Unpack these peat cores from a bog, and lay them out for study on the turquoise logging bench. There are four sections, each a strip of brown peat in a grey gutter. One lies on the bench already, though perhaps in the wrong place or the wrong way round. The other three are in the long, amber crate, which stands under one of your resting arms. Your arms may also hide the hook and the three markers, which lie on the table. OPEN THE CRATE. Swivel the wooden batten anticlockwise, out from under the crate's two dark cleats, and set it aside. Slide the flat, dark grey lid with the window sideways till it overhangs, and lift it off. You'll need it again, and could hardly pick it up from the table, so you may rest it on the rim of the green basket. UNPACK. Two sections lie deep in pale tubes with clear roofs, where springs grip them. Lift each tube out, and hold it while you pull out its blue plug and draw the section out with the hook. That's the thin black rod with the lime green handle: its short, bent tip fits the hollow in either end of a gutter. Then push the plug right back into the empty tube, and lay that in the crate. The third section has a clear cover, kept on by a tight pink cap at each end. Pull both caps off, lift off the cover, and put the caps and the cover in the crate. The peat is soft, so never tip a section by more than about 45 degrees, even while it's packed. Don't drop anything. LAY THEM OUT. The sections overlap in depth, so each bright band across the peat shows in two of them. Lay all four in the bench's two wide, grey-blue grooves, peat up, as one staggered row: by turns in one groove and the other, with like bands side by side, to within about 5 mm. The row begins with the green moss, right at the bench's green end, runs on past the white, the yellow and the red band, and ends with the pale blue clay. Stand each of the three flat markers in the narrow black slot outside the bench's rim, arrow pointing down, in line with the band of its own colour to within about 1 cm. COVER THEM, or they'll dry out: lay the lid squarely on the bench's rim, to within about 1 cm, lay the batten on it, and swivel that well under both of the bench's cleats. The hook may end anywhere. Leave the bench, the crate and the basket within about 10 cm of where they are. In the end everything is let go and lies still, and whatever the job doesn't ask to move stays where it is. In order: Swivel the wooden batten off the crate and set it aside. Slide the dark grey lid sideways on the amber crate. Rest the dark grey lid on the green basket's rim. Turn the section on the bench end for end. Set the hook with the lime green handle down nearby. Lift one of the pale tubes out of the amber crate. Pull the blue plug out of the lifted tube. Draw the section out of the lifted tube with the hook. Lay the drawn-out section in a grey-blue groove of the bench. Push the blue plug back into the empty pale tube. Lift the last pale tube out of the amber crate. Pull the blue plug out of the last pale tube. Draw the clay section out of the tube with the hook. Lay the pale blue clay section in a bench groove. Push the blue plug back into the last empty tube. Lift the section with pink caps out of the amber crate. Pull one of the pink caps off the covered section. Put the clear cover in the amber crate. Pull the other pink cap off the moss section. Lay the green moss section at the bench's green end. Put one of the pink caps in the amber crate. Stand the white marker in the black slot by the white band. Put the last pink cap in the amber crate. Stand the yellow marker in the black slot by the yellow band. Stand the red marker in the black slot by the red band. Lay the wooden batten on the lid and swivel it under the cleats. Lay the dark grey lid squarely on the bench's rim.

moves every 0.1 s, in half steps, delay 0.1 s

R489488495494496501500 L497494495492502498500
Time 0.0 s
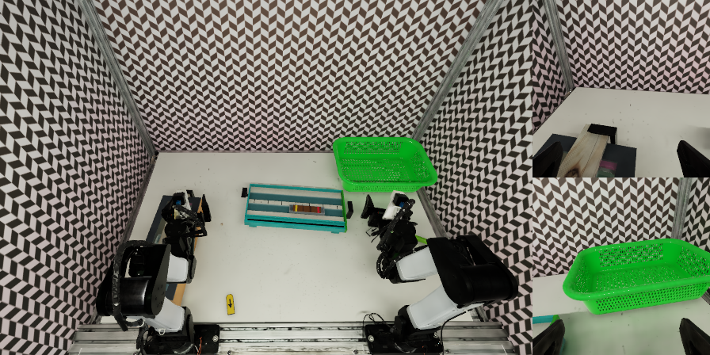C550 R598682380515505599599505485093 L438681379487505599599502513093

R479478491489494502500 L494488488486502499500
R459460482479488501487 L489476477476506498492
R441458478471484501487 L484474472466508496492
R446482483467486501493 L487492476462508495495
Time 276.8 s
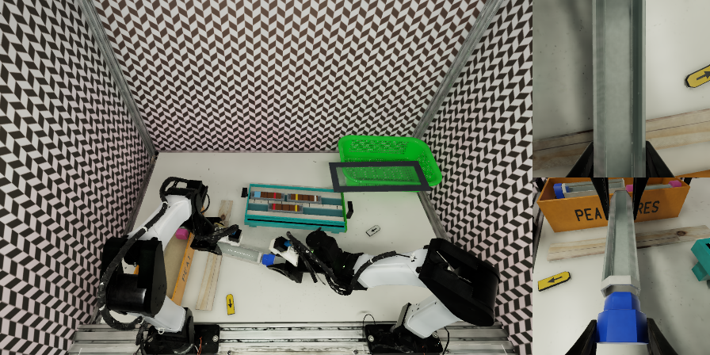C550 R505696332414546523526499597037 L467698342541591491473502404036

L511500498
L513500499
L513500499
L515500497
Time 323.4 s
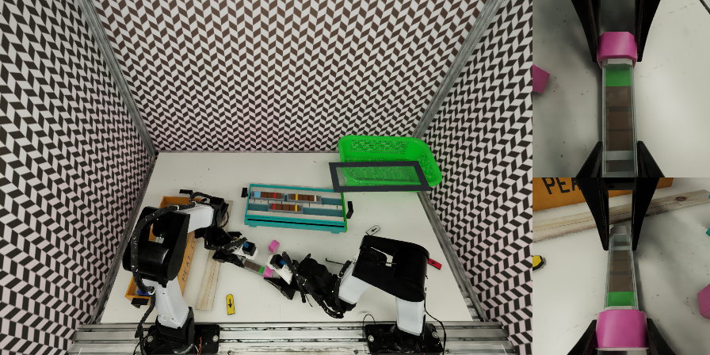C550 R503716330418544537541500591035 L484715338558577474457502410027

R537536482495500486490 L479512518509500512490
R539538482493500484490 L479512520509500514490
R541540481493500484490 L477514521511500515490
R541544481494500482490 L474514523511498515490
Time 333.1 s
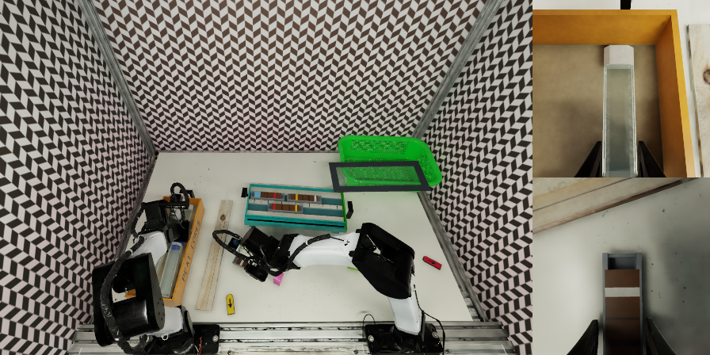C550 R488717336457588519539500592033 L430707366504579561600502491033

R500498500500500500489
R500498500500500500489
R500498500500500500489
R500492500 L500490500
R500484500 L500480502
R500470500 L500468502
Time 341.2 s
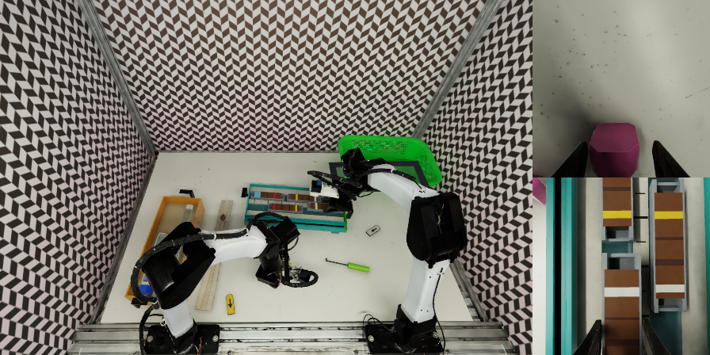C550 R552697380452588506508498600030 L510715325522597489456500410052

R502530492 L505504505
R502530492494500499490 L505500505
R502530490494500499490 L505500505
R502526492494500499490 L503500503
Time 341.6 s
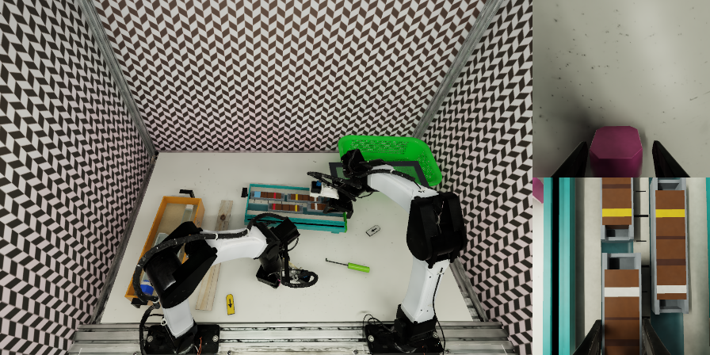C550 R552699380453588506508498600030 L511716325523597490456501410052

R501516496 L503500503
hold
hold
hold
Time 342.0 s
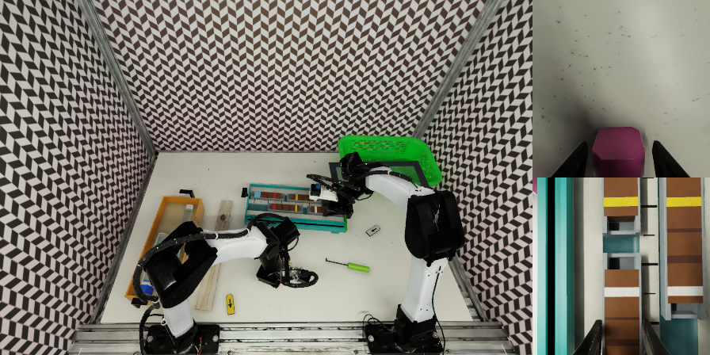C550 R553702380453588504508500600030 L511716325523597490456502410052

hold
hold
R500498498500500500514 L498500500500498500471
R500498498500500500514 L500500500500498500471
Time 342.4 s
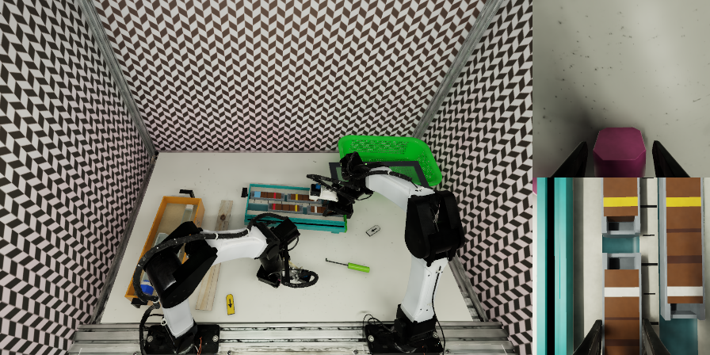C550 R553702380453588504508500600031 L511716325524597490456502410045

R500498498500500500510 L500500500500500500484
L500500500500500500489
L500500500500500500489
L500500500500500500489
R500492500 L500488500
R500486500 L500476500
R500476500 L490466506500492500490
R500466500 L482456514500484498490
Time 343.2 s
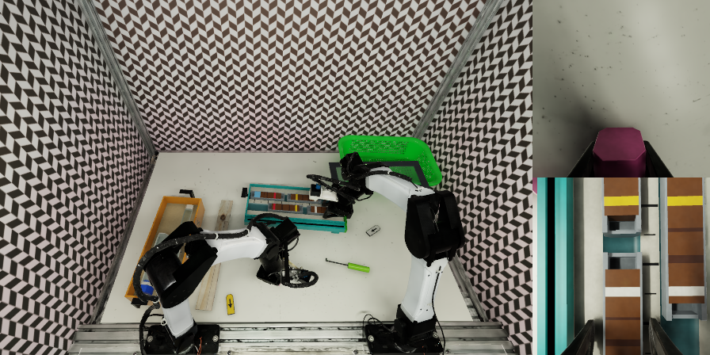C550 R553702379453588503508500600042 L511716325523597490456501410035

R500448502 L466438533501470496490
R499434504 L450426548503460497490
R501438502502506499500 L436428553503454497490
R507448497501512496500 L433432550502452499490
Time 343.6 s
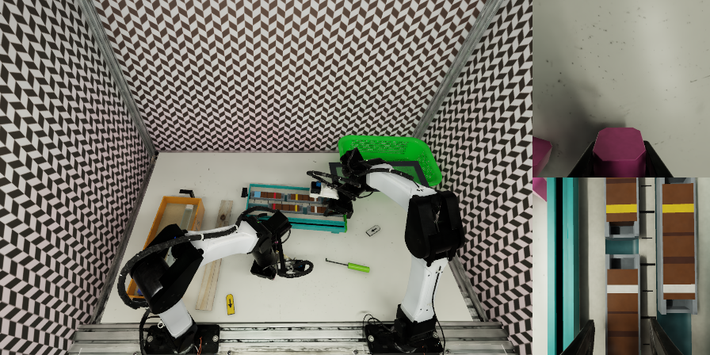C550 R553698380453588503508501600042 L505710329525597493470501405035

R507458496501512496500 L451446536500464498490
R513458497502522492500 L449452535500464500490
R517456498503532488500 L445452541500462498490
R517458498502530490500 L452454540503468497490
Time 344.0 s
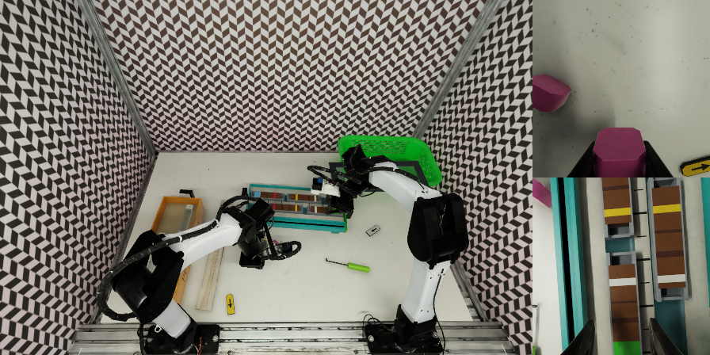C550 R554694379455589505516502599042 L496705335525597498490500400035

R522462493501536488500 L448450545505464497490
R527470492499540487500 L446450547505464497490
R523478489496534489500 L454454540505468497490
R525476491496536489500 L446454545507466497490
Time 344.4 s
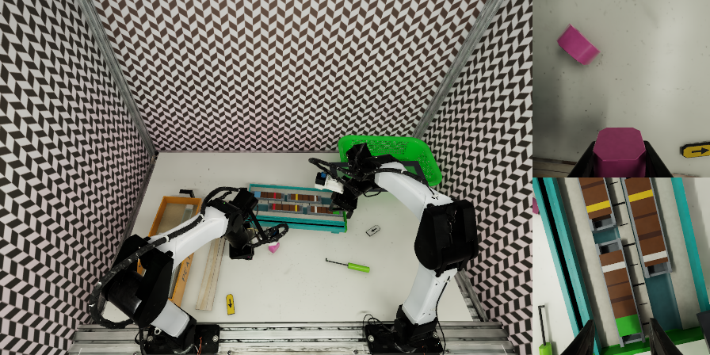C550 R557690379461591512533501594042 L486701341525597502510500400035

R527476490497538487500 L444454546507464497490
R523480489496534489500 L451458542507468497490
R527480488496536489500 L446456547507464497490
R530480486496538489500 L442456548507464497490
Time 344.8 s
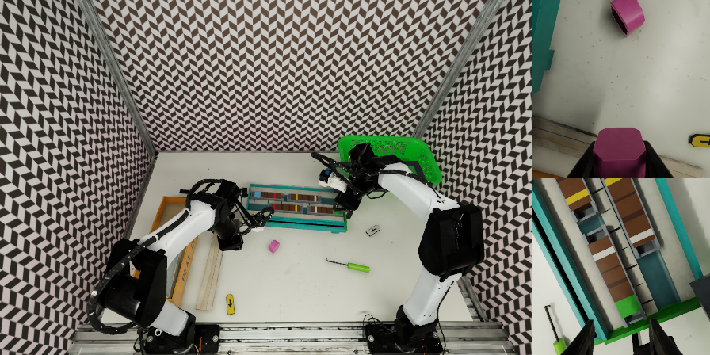C550 R561688378468593516549502587042 L478698347523597507528500404035

R526484487496534489500 L449458543507468497490
R530484486496536489500 L444460546506466499490
R532484487496540489500 L440462547504464499490
R527486488496534489500 L449466542504468499490
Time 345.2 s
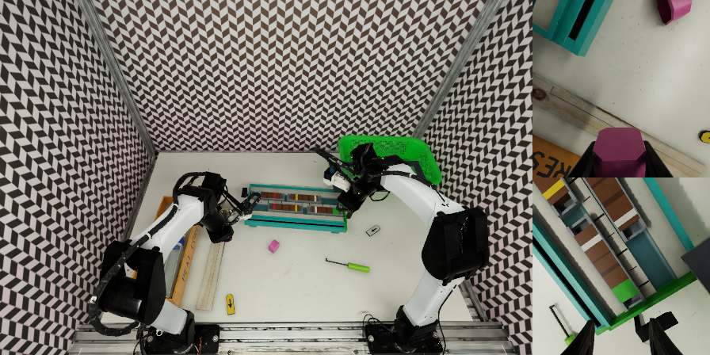C550 R565688377475595517564502577042 L469694352522597512544501410035

R531486489496536489500 L440472546502464500490
R533488489494538488500 L438478545502462500490
R529486488496534491500 L447478541502468500490
R530486486496536491500 L440478547504464501490
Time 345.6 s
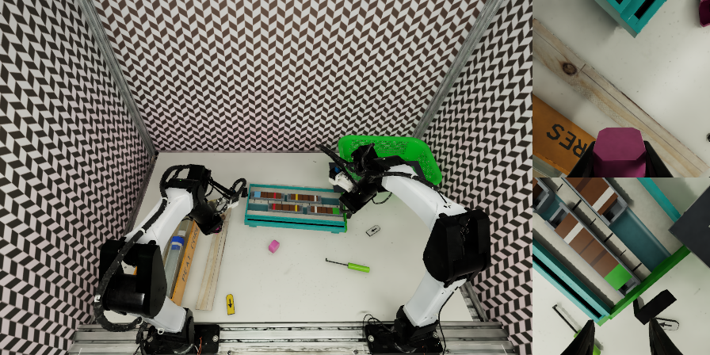C550 R568688375482597517576503565042 L460692358519597516561501420035

R536486488494540490500 L437476549502462499490
R533488489496534493500 L444478545502468499490
R535490490494538492500 L438480547504464501490
R535492490494540492500 L435482549502462500490
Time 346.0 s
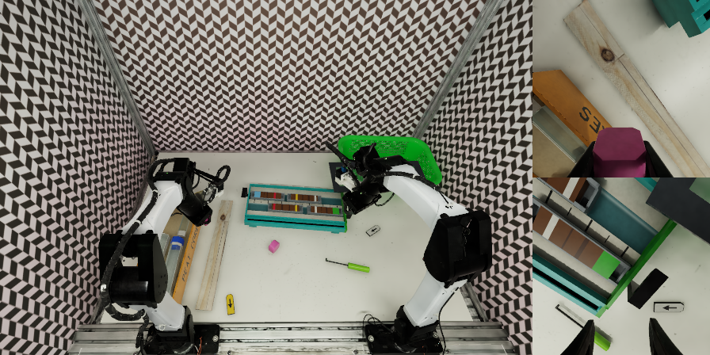C550 R572688373488598515586503551042 L450691365516597519574501433035

R531492491496534493500 L445482543502468500490
R533494491494536492500 L433484548504462501490
R535496490492540492500 L431486548504460501490
R531496491494534492500 L441486544504466501490
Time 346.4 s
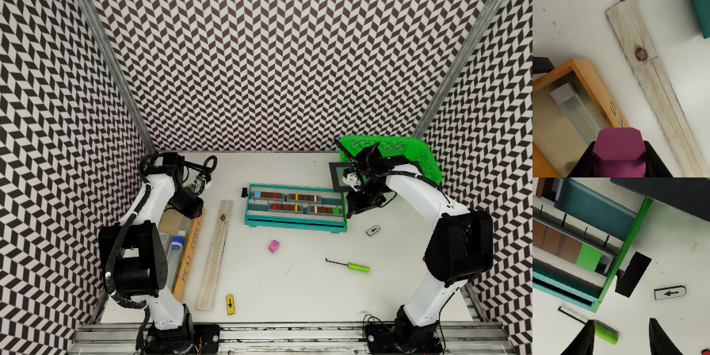C550 R576689372492599512594503535042 L442690371513597521585500447035

R533500491492536492500 L435490549504464501490
R534502494489538493500 L432492552504460501490
R530504495491534494500 L438492547506466501490
R532506495489536493500 L433498548505462503490
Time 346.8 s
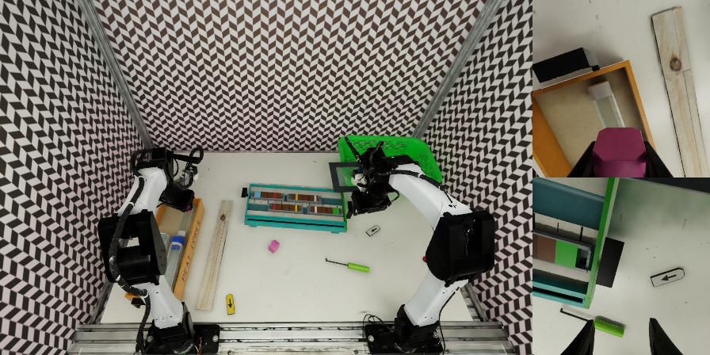C550 R580689370495600508598504517042 L433691377509597522593500463035

R530506495489538495500 L431504550505460503490
R528506496491532496500 L439500549506464501490
R531508497489536495500 L444514545508468502490
R531508497488540497500 L454524539507474504490
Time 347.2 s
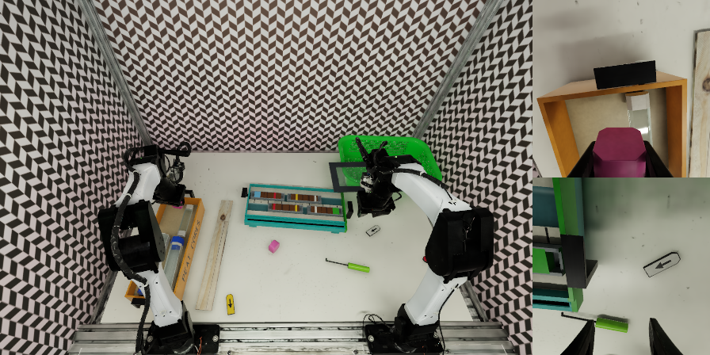C550 R584691369497600503600504500042 L424694382505597522598500480035

R534512496486548499500 L466538533507482504490
R536514496486550499500 L474550525507488504490
R532516495485552501500 L482550516505492503490
R530516497485550503500 L485544513505494503490
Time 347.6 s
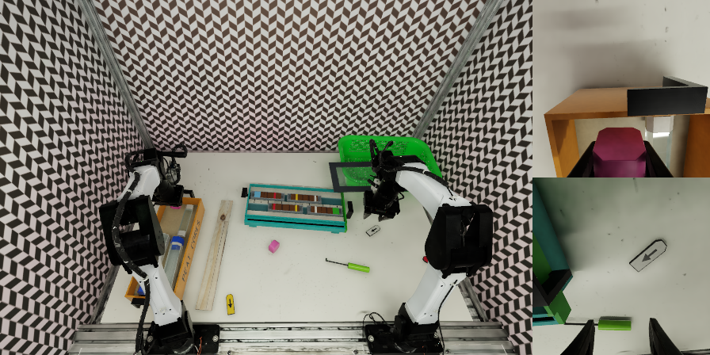C550 R590694368497600497597502476042 L421701384502597523599500488035

R528518496485552505500 L484524517507496504490
R527520498485552505500 L484508515507496504490
R525520498486550507500 L487500513505498503490
R523522499486550507500 L488498509
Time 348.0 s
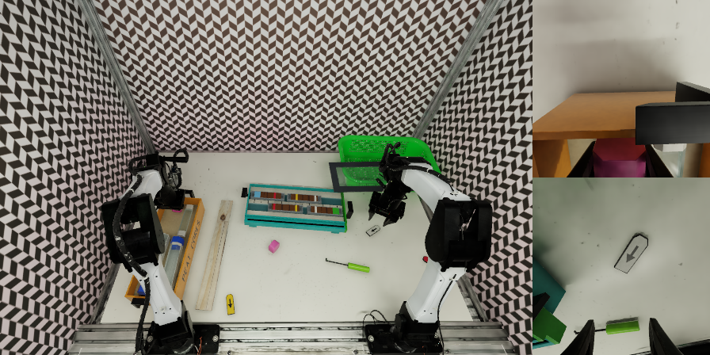C550 R595698367493599491587502451042 L421706385502597524599501489035

R520524501486550509500 L488498507
R518528500486550509500 L488498507
R516530504487550511500 L488498507
R513528505489544510500 L492498506
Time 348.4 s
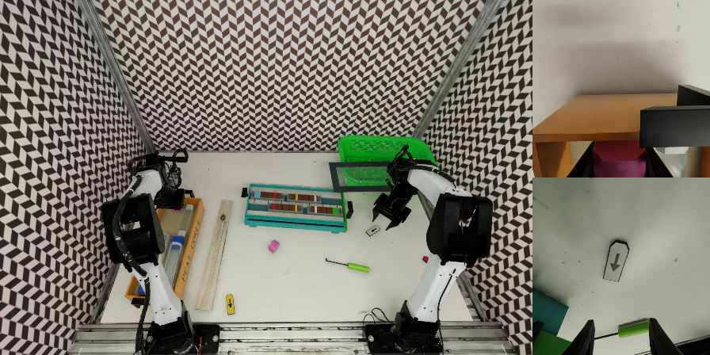C550 R599702367485598487572502430042 L421706385502597525599501490035

R507524506492534506500 L495496505
R503524507495522505500 L497496505
R499524506495512503500 L497496505
R501524506498508501500 L497496505
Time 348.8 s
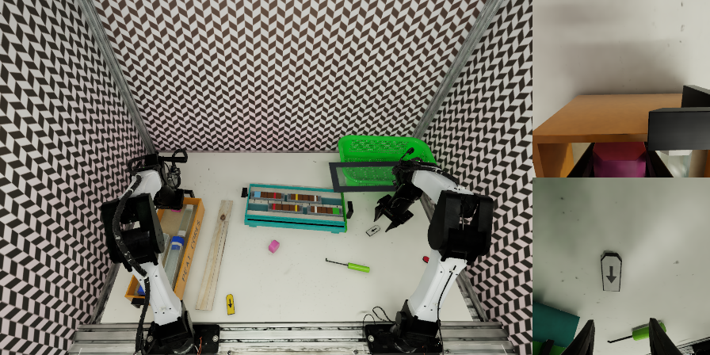C550 R601705368479597488559503419042 L420706385501597524599501490035

R503526505496506499500 L499496506
R503524505 L499496504
R505524505
R503518503
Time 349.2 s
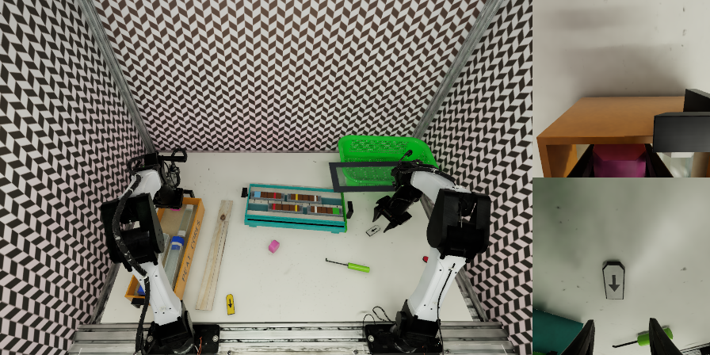C550 R601708369478597488556502417042 L419706386501597526600502490035

R504512501
R502508499
R502508499
R502508499
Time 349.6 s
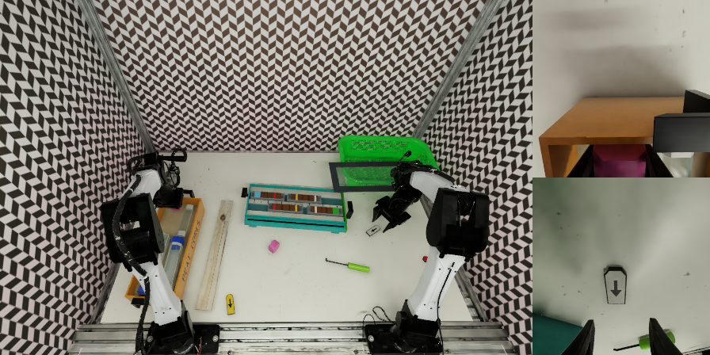C550 R601709370478597488556503417042 L419705387501597526600502490035

R502508499
R502506499
hold
hold
hold
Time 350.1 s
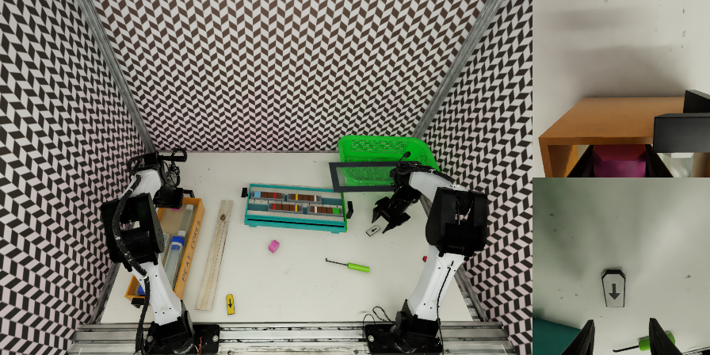C550 R601710369477597487556502417042 L419705387501597526600502490035

hold
L500500498500500500514
L500500498500500500510
L500500498500500500506
hold
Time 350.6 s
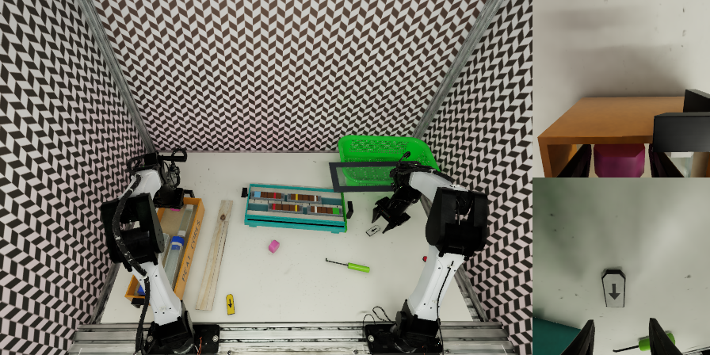C550 R601710369477597487556502417042 L419705386501597525600502490045

hold
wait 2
R504510501 L500492498
R507522504 L500484498
R509538512 L500470498
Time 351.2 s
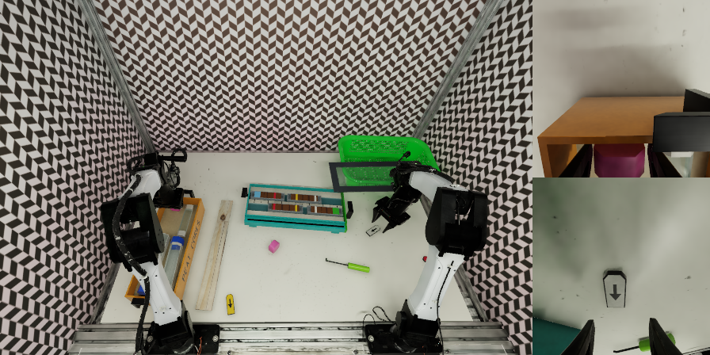C550 R601711370478597486556501417042 L419706386501597525600502490044

R511548521 L500458502
R509542525 L499436504
R508532527508498500500 L500422502
R507516524508498500500 L514430493502496500500
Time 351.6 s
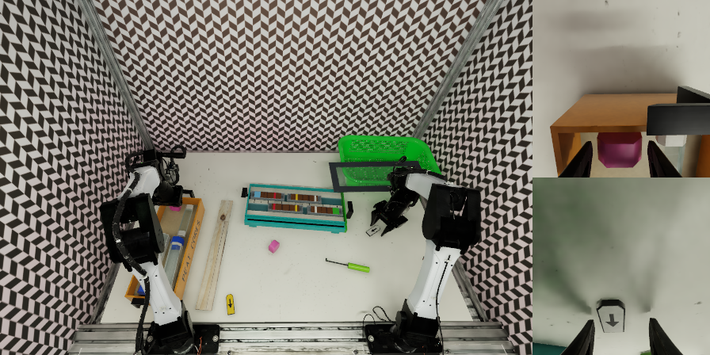C550 R602718370477596483555498417042 L419701387501597524600501490044

R506506520508498500500 L530442484502490500500
R505502515508498500500 L556454470502482499500
R504502511506498501500 L578456465502476499500
R502502509506498501500 L567468466502478499500
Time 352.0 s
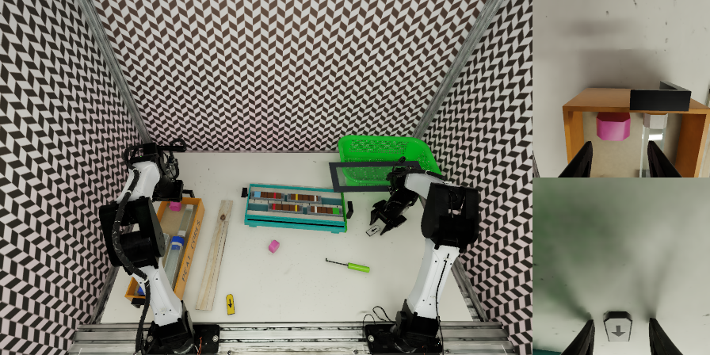C550 R602719372478596484555499417042 L423694385500597525600502494044

R502502509 L567476466502474499505
R501502506 L565484466502470499505
R499500504 L575486462502466500500
L562482473504472501500
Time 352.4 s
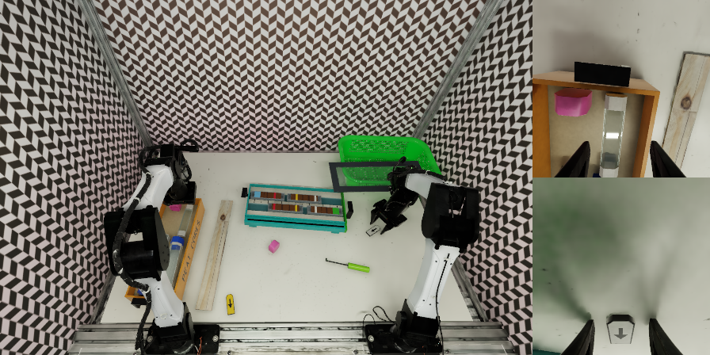C550 R603719373478597486556501417042 L435692380498597524600501503048

L560484473504470499500
L561488469504466501500
L571492459502462500500
L559492467502470500500
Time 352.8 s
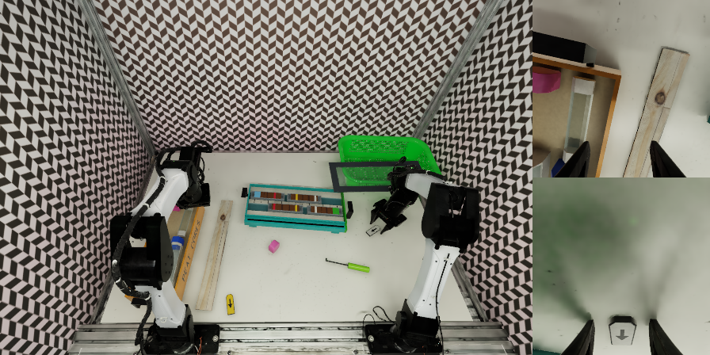C550 R603719373478597487556502417042 L447691377495597524599502514048

L555492468504468501505
L555496466504464501505
L567498458502462500500
L555496466502470500500
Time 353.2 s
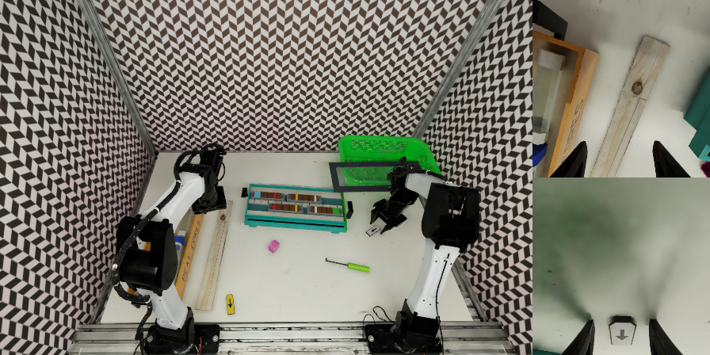C550 R603719373478597487556502417042 L458691373492597523597502525053

L551498465504468501500
L551500465503464503500
L565504460501462502500
L551504465501470502500
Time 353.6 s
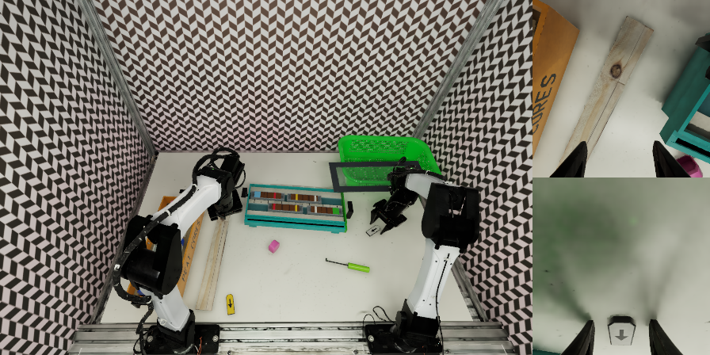C550 R603719373478597487556501417042 L470692369490597523593501536053

L549510468500468502500
L552514471501466502500
L565518468501462504500
L553510473501470502500
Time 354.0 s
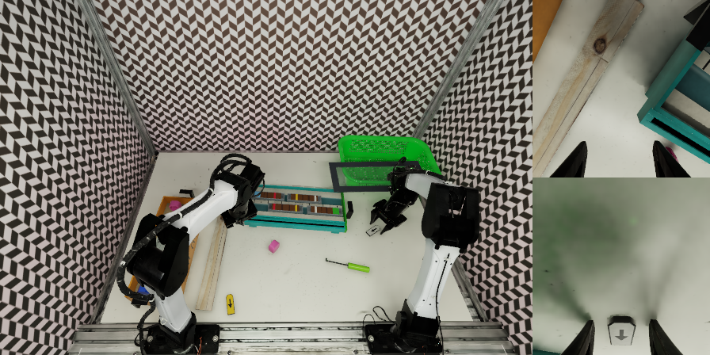C550 R603719373478597487556501417042 L480694364488597522588500547053

L553510477501468502500
L551512475501466502500
L564518472501462504500
L552516471501470504500
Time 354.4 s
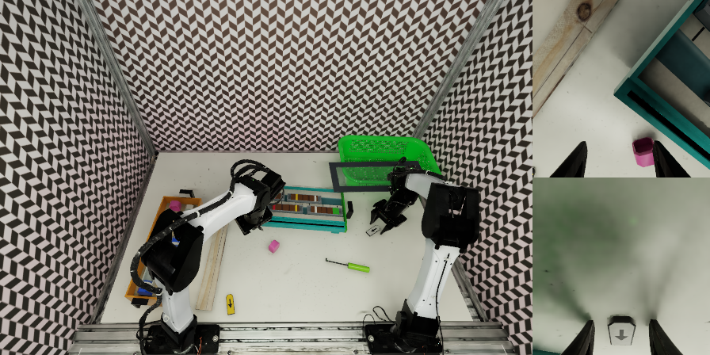C550 R603719373478597487556501417042 L492696360487597520582499557053

L545520474501470504500
L538520476503470507500
L540522479503470507500
L540522477501474506500
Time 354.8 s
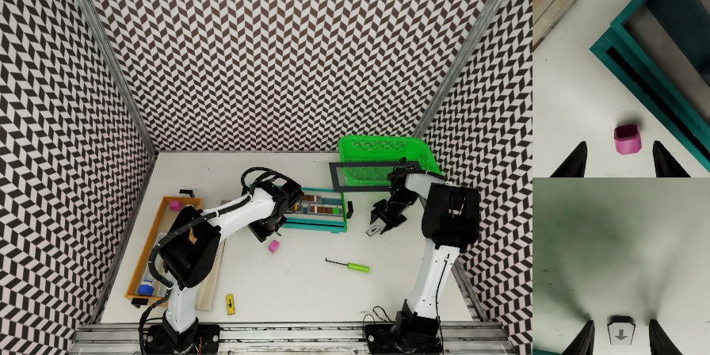C550 R603719373477596486556501417042 L501700357485597519575499566053

L528518478501478506500
L514516485501482506500
L505518487501486506500
L501518488501490506500
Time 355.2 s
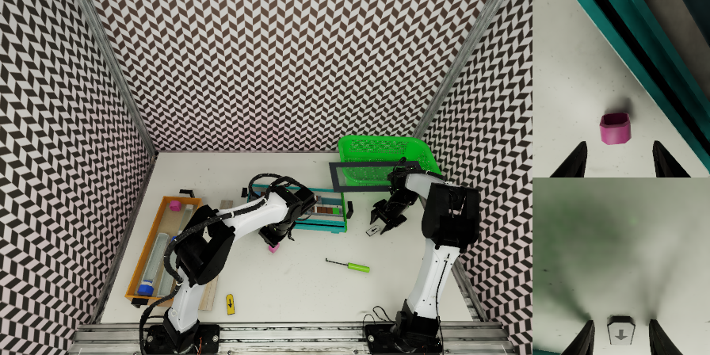C550 R603719373477596486556501417042 L508703355483597517569499572053

L500520490501492506500
L502520492501494506500
L502522492501494506500
L502524490501494506500
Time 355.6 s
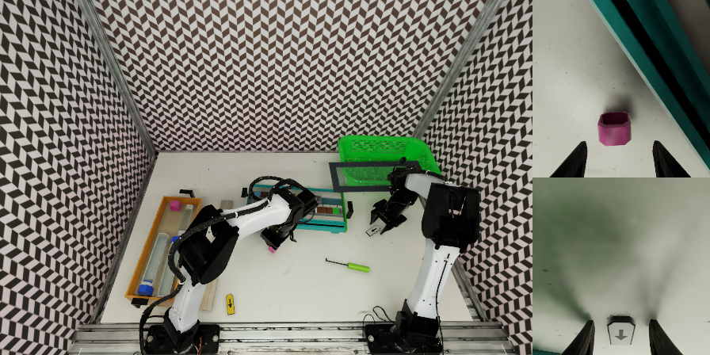C550 R603719373477596486556501417042 L509705354482597516567500575053

L500518492501496504500
L498512491501496506500
L494510492501498506500
L492510490500498508500
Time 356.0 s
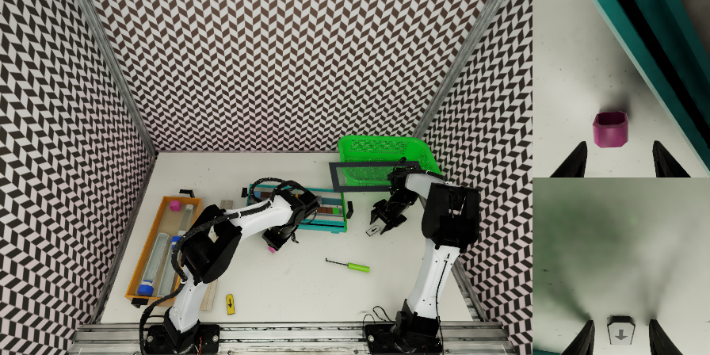C550 R603719373477596486556501417042 L510707354483597517566499576053

L492510490500500508500
L490510489500498508500
L490508491499500506500
L489508493
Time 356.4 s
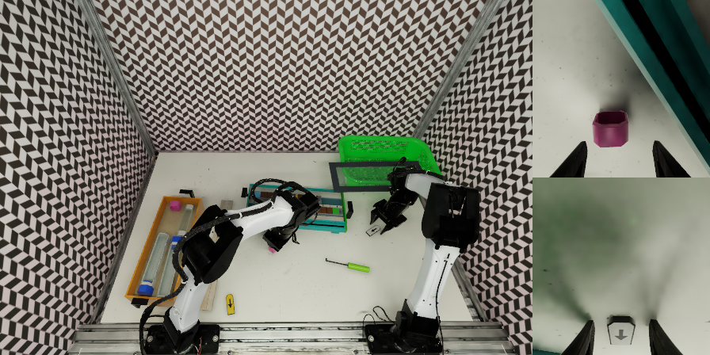C550 R603719373477596486556501417042 L510707354482597517565499576053

L491504496
L494502499
L497500497
L497500497
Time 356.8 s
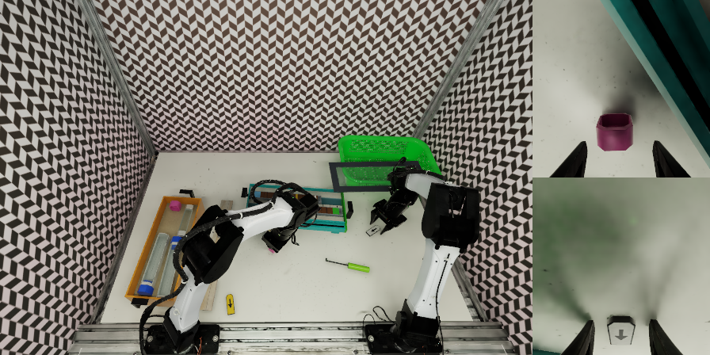C550 R603719373477596486556501417042 L509708353480597517565500576053

L497512495500498502500
L496522491500496502500
L499528494
L507528497
L511522505503498495500
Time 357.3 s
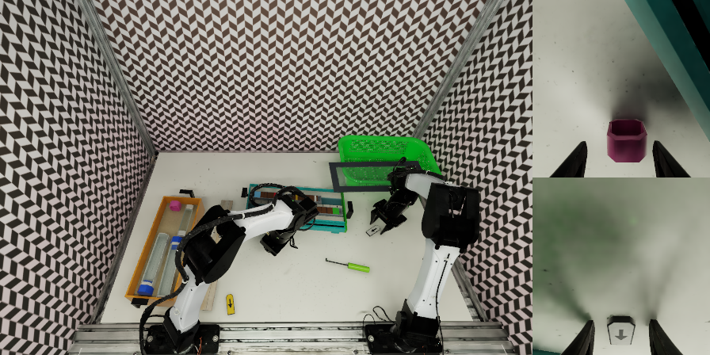C550 R603719373477596486556501417042 L507712351477596515564504577053

L513518505503498495500
L513516507503498495500
L513516507503500495500
L511518505
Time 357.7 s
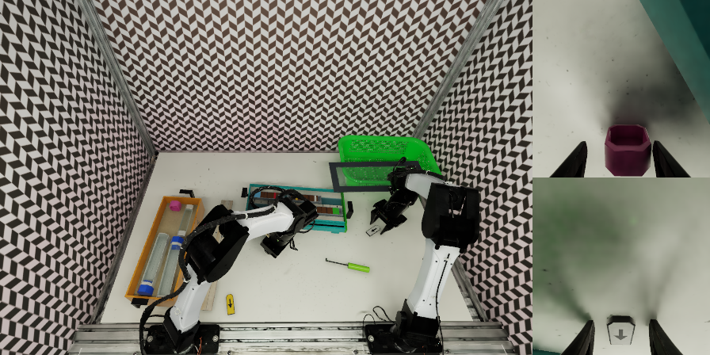C550 R603719373477596486556501417042 L507714351477596515563503577053

L509514504
L511508507
L511504507
L511500507
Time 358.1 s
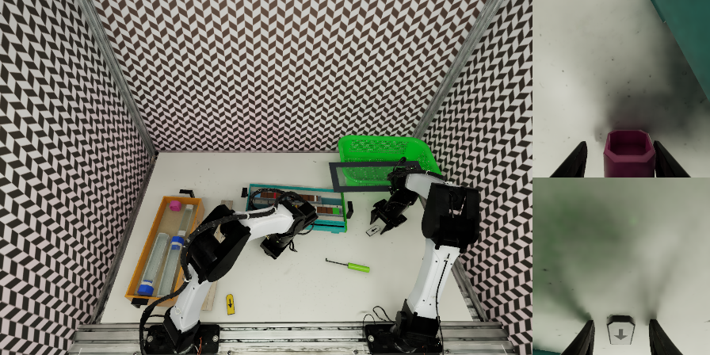C550 R603719373477596486556501417042 L507716351477596515563503577053

L509500504
L509500504
L507500504
L506500501
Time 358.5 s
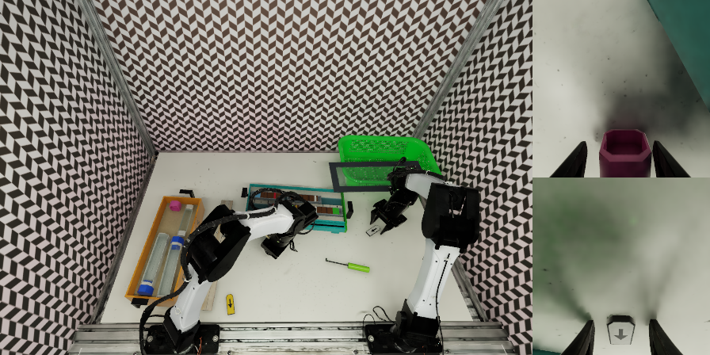C550 R603719373477596486556501417042 L508716352478596516563502577053

L504500501
hold
hold
hold
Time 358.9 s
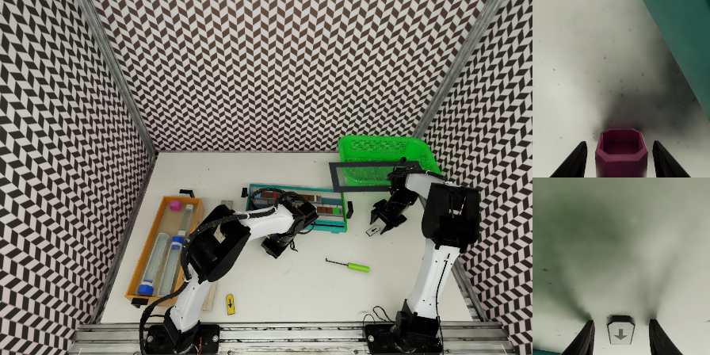C550 R603719373477596486556501417042 L508716352479596516563501577053

R500500500500500500468 L502500499500500500470
R500500500500500500468 L502500499500500500470
R500500500500500500482 L500500498500500500484
R500500500500500500490 L500500500500500500489
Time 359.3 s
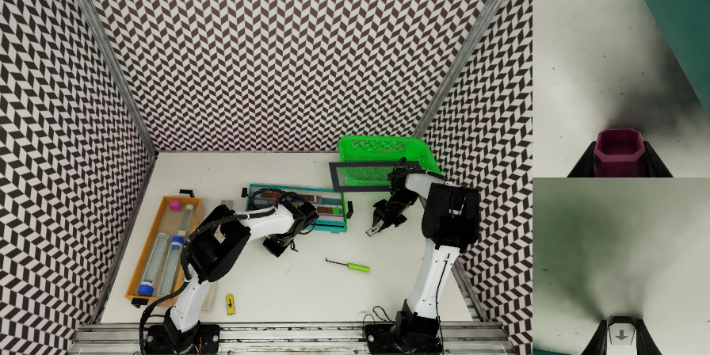C550 R603719373477596486556501417021 L509716352479596516564501577035

R500500500500500500490 L500500500500500500489
R500500500500500500490 L500500500500500500489
R500486500 L500488500
R500470500 L500476500
R497464493504496493490 L489464504500504500490
